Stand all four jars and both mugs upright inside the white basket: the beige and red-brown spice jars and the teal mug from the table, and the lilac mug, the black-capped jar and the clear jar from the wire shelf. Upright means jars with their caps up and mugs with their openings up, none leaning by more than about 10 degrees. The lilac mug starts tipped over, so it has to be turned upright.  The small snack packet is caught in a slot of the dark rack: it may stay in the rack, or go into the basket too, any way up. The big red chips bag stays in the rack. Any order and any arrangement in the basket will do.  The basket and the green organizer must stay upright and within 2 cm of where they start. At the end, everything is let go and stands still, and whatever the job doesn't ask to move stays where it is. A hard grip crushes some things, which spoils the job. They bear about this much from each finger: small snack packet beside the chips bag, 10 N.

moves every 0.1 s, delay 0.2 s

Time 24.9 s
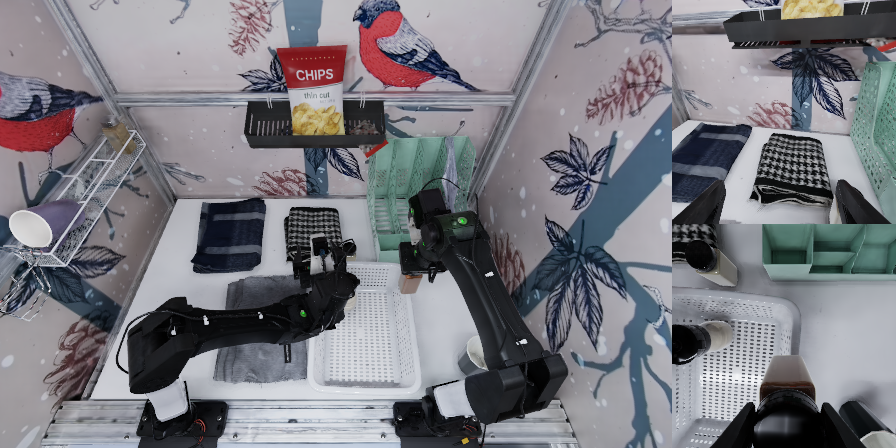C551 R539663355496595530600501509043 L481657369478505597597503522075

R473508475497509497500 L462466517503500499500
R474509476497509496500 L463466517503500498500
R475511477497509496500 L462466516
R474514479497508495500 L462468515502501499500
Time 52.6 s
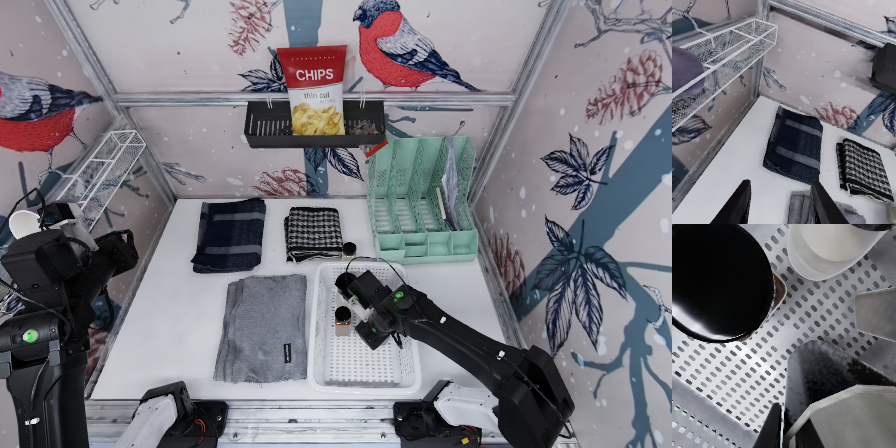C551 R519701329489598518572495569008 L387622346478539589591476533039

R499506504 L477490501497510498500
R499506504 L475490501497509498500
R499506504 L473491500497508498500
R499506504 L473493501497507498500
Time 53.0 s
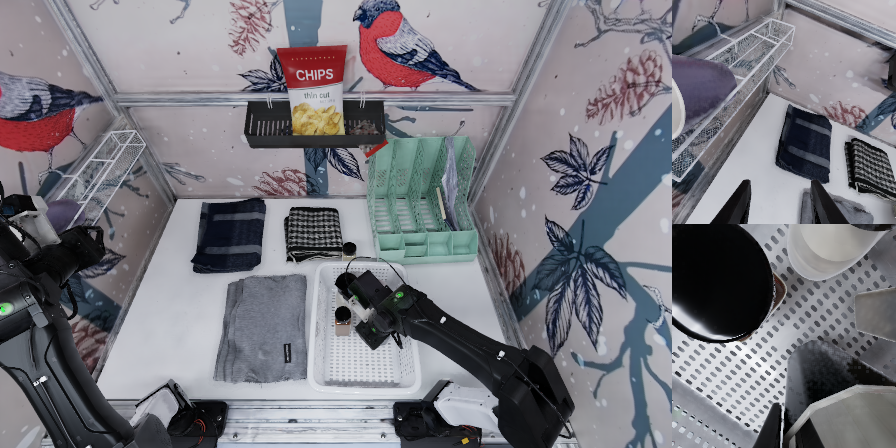C551 R519701329489598518572496569008 L374619346480545587591475534039

R499506504 L477492500498507498500
R499506504 L483494500499507498500
R499506504 L487496500499506498500
R499506504 L489498500499505498500
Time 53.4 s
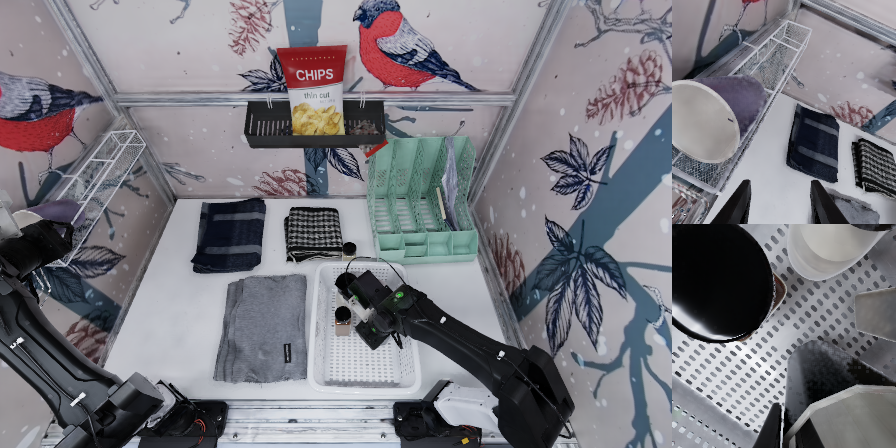C551 R519701329489598518572496569008 L362616345482548585590474534039

R499506504 L491498500499504499500
R499506504 L491498501499503499500
R499506504 L492499501500503499500
R499506504 L492499501500503499500
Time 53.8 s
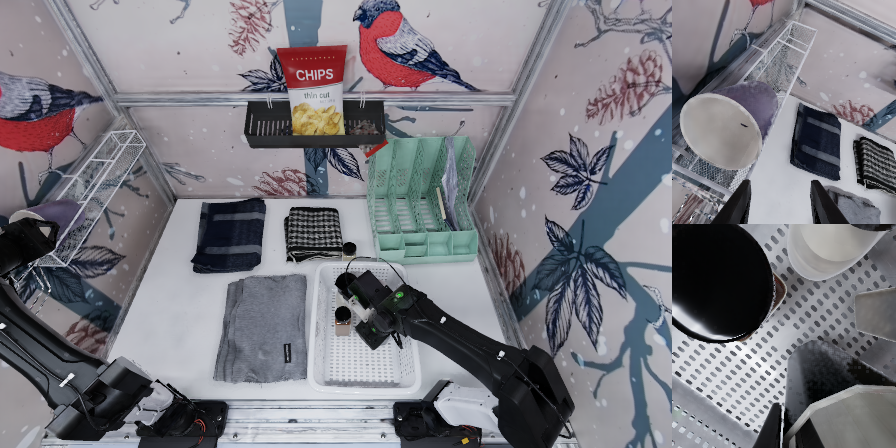C551 R519701329489598518572496569008 L358615345483550585590474534039

R499506504 L493500501
R499506504 L493499502
R499506504 L493498502
R499506504 L494498502501502499500
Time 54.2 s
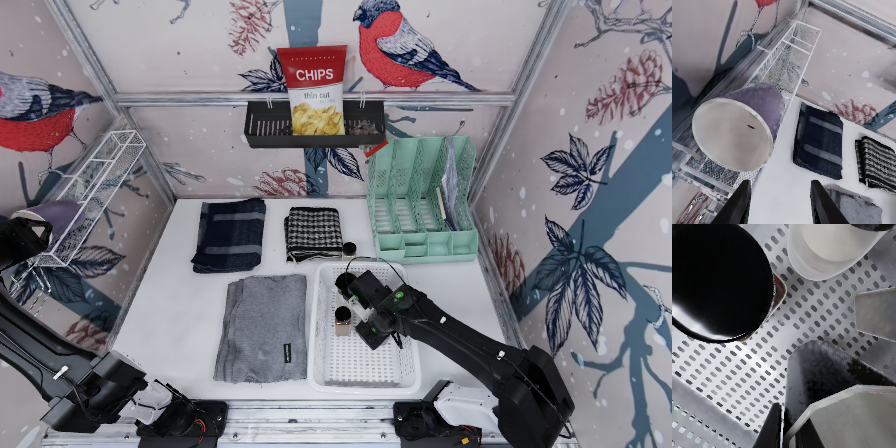C551 R519701329489598518572496569008 L356615344483551584590474534039

R499506504 L496499502
R499506504 L498500502
R499506504 L498500502
R499506504 L498500502
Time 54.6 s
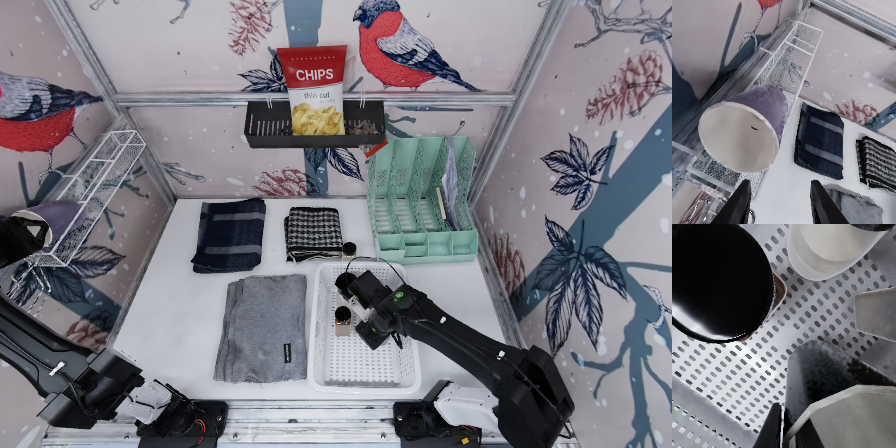C551 R519701329489598518572496569008 L355615344483551584590474534039

R499506504 L498500502
R499506504 L499500502
R499506504
R499506504
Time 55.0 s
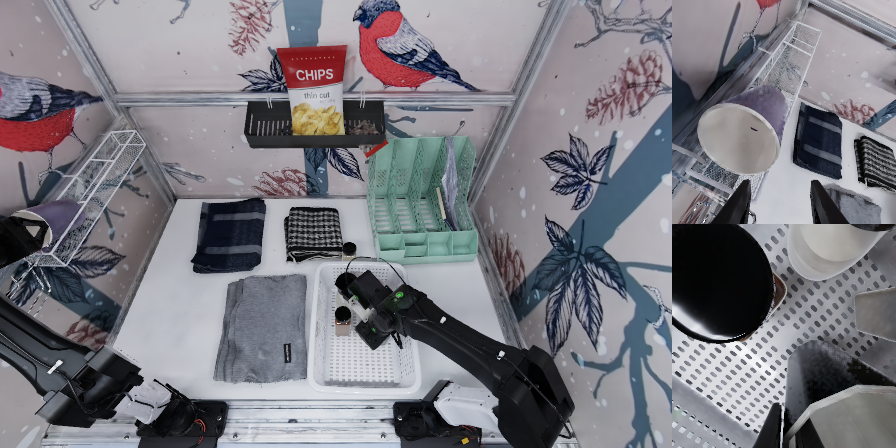C551 R519701329489598518572496569008 L355615345485551585591473532039

R499506504
R499506504
R499506504
R499506504
R499506504
R499506504501500501518 L496503505501505501500
R499506504501500501518 L493506509503509501500
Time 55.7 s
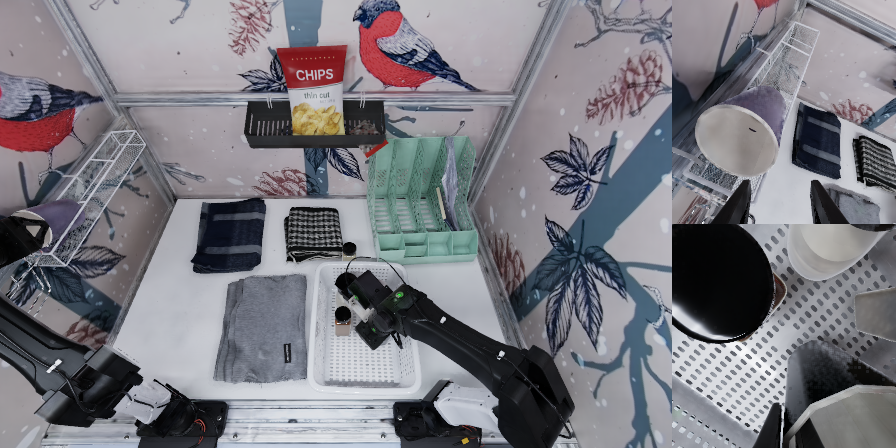C551 R518701330488598519572496569010 L355615345486550585591473531039

R500502502500500500512 L491513522503510501500
R501495500 L492518532503509501500
R502493498 L496518533502507502500
R502479496 L497513529502504502500
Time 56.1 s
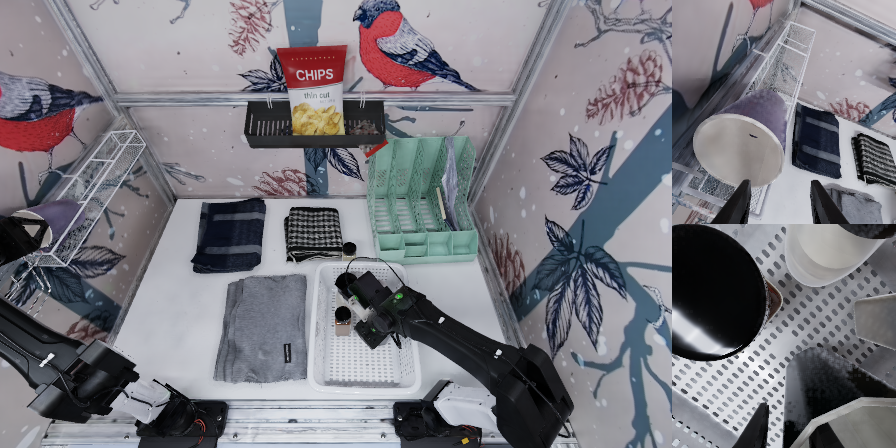C551 R518703331487597520573495569024 L352618349491549587593472525039

R503465495 L495508523
R500454492 L494506514
R499452487498501499500 L495505509
R500458491497503498500 L495504505500498500494
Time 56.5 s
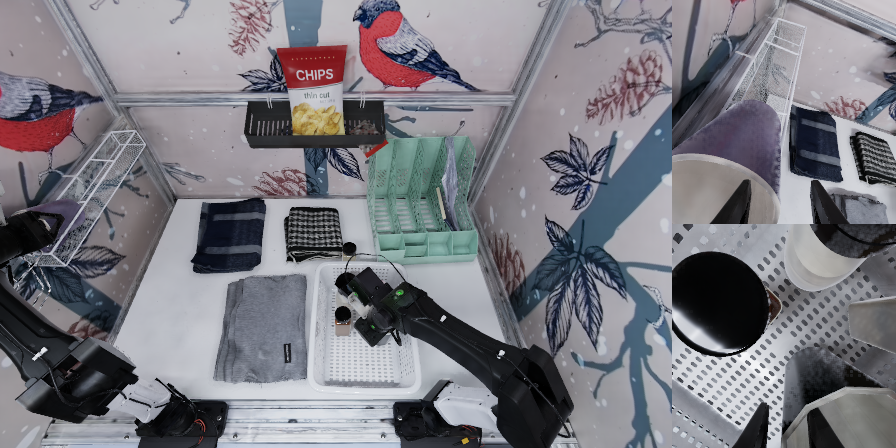C551 R517696332486597521573495568024 L353621356496547588594473519039

R502464497496505497500 L497504503499498499494
R504471511495508497510 L498505503499498499488
R504476520495509496510 L498506503499498499488
R505480526495509497511 L498505502499499499488
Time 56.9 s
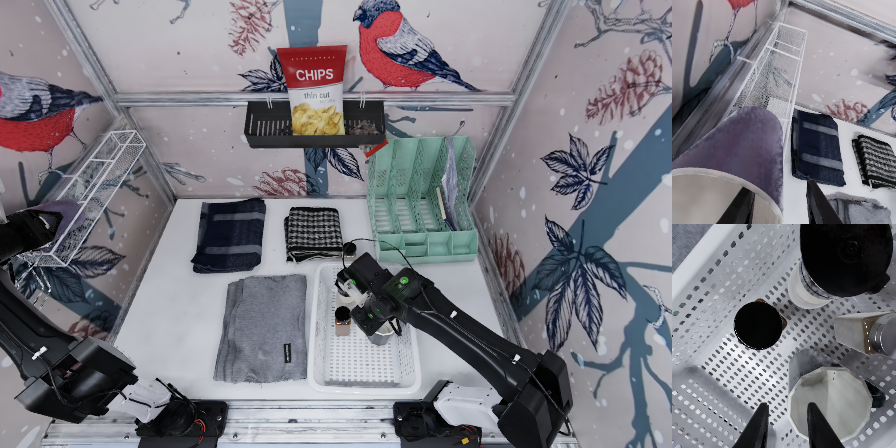C551 R513683335485596522575496566031 L352621357494547588594474520026

R503481528496508498506 L500502501499499500488
R502483529496507499509 L500497500500500501489
R501485530496506499506 L501494499500500501491
R500488531496505499509 L501486497501500502494
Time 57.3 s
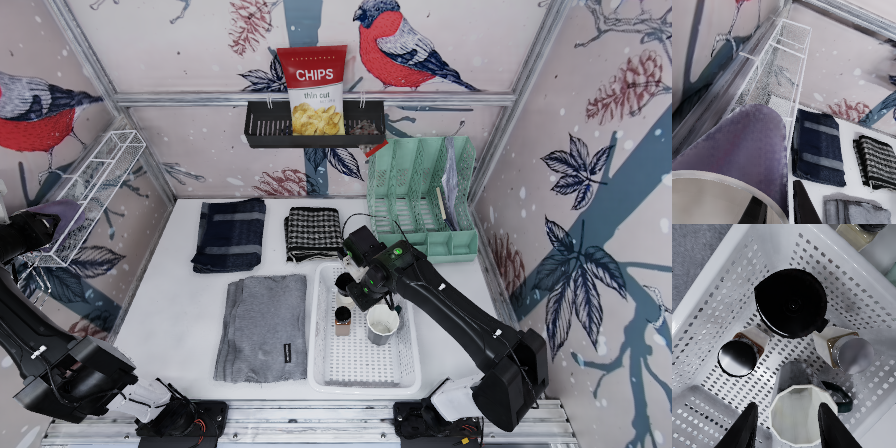C551 R513678347488597523581496559042 L351623357494548588594473521011

R499490531495504499506 L501478495502500503495
R498493531495504499509 L501470492502500504495
R498495530495503500506 L503465491503500504495
R497498530495503500508 L503463488503500504504
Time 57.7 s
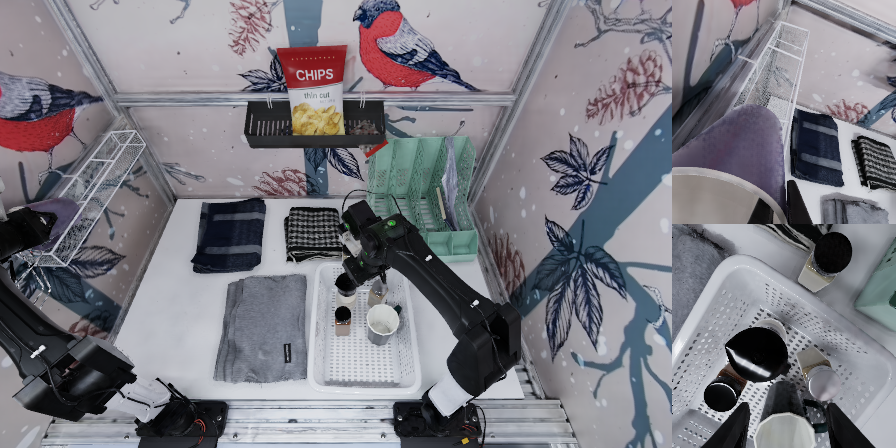C551 R512675361489597523585497553053 L352618357494547588594474521007

R497500530495503500505 L504465487502501503500
R496503530495504500505 L505475489
R496506527495504500500 L506486492
R498504515495502499500 L508498493499503498500
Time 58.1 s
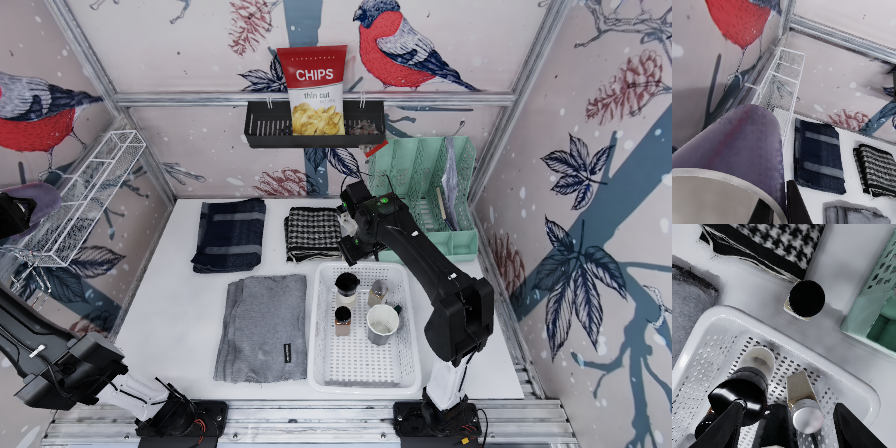C551 R510676375489597523587498549061 L351605355488543590595479522007

R499504512495502500500 L506500495500503498500
R499504509496503500500 L505499496
R499504511496503500500 L504497497501503500500
R499505509496503500500 L504497498501503501500
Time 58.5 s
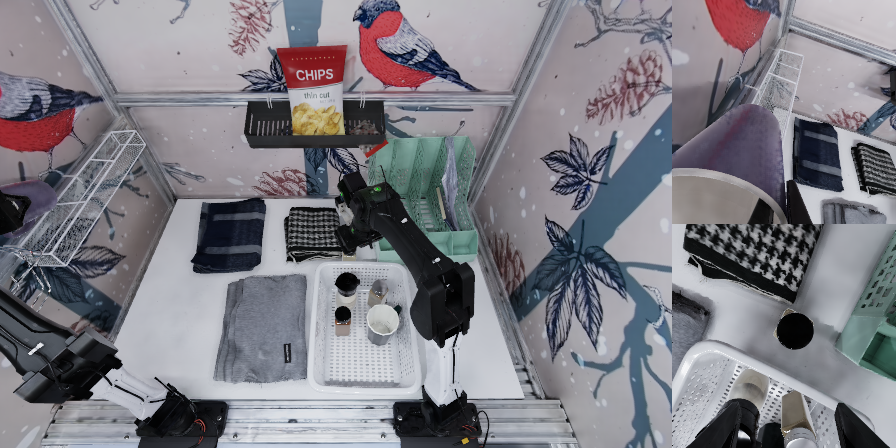C551 R508678384489597523588498547062 L352605354490545589595477522007

R500503504496502500500 L504497498502503501500
R501502500495503500500 L503496498502502501500
R501501499496503500500 L502497499
R500502501496503500500 L503497499
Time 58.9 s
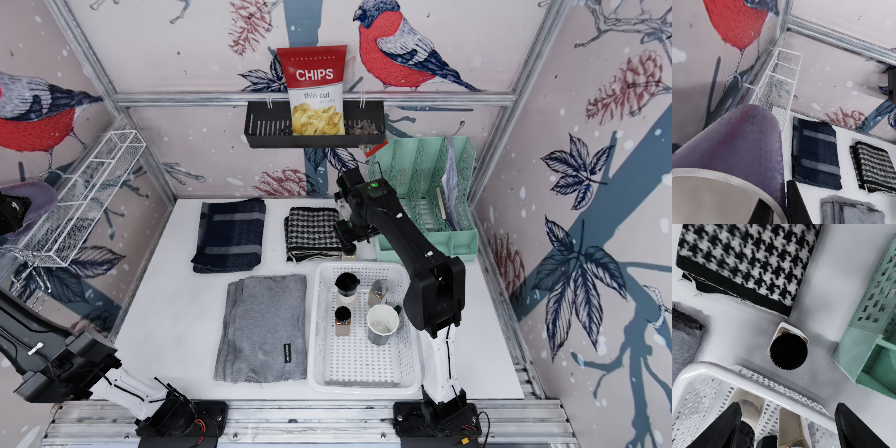C551 R508680387490597523589498546062 L352606354491545589595477521007

R500504501495503500500 L502497499
R500504502495503500500 L502498499
R501504501495503500500 L501498499
R502503497495502500500 L501498499
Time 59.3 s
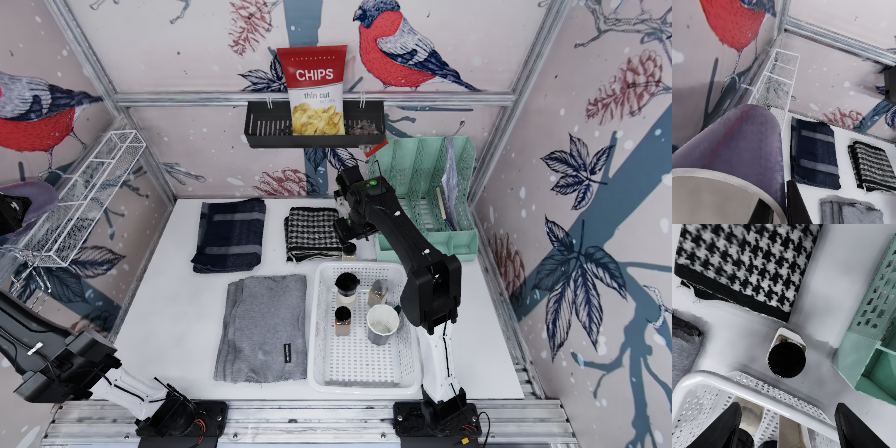C551 R507681390490597523589499545062 L352605354492544589595477520007

R502501494496502500500 L501497499
R502500492496502500500 L500498499
R501500492496501500500
R501500492496501500500
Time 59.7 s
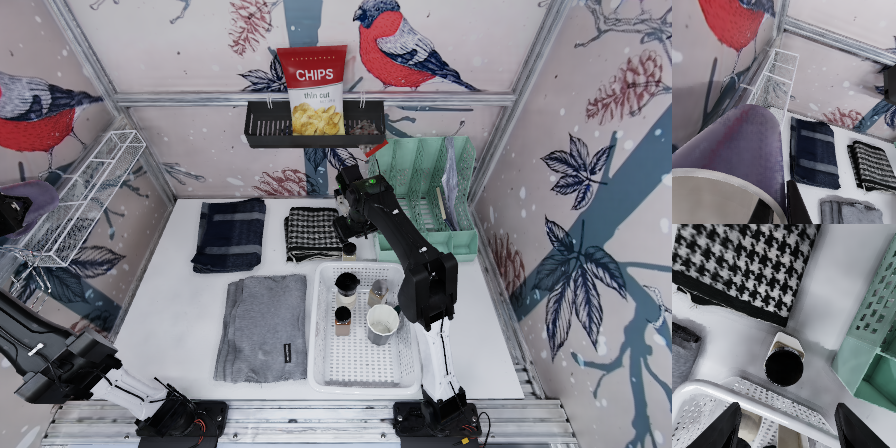C551 R507681391490597523590499544062 L353605353492544590595477520007

R502500492496501500500
R501500493496501500500
R501499495
R500499498
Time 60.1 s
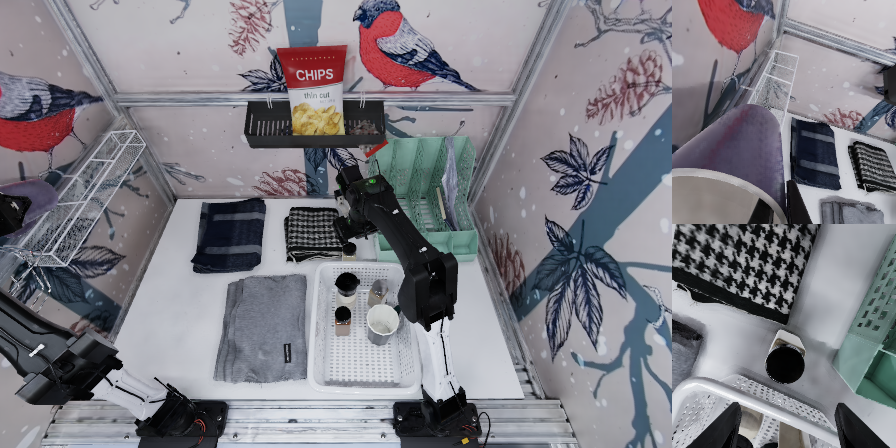C551 R507681390490597521590500543062 L353605353492543590595478520007

hold
R500502500
R500502500
hold
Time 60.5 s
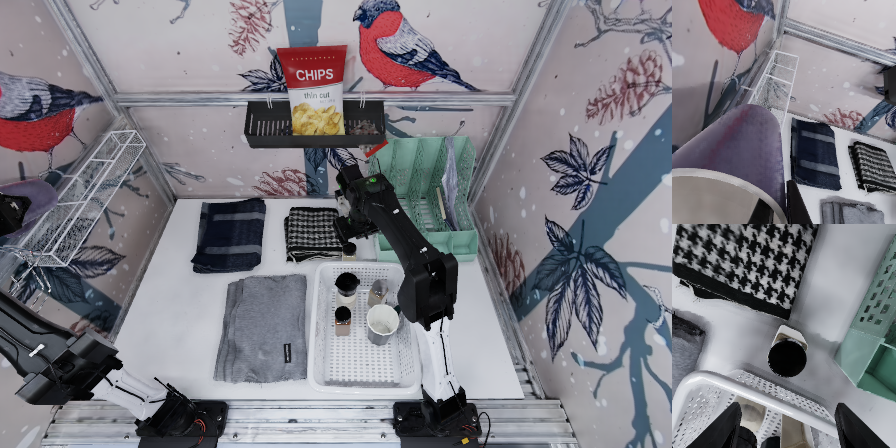C551 R507681389490598519590501543062 L353605353492543590595478520007

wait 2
R499508502 L508499499499500500500
R498517503 L518498498498501500500
R497530505 L531496496498502501500
R496536508 L543495493497502501500
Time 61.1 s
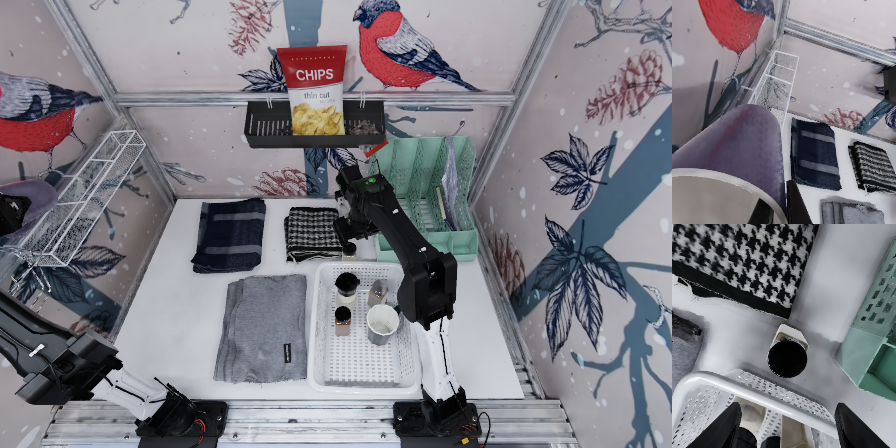C551 R507685389491598517590501543062 L354604353491543590596478520007

R494533511503500501500 L551496490497502500500
R493529514505500502500 L550497489496501500500
R493525514505500502500 L546503489495500499500
R494523512504500501500 L542507491494499498500
